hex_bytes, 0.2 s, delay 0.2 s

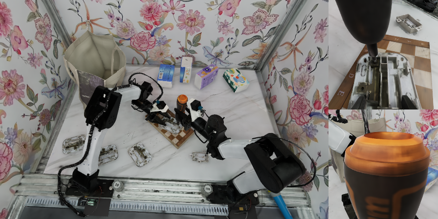R 72 677 458, -68 0 73, 73 0 68, 40. L 11 811 474, 80 43 -42, -47 1 -88, 42. Camera 859, 0 83 55, 100 0 0

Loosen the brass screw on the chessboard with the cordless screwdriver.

8378647E8A918047F7FFF800800800800800800ADC
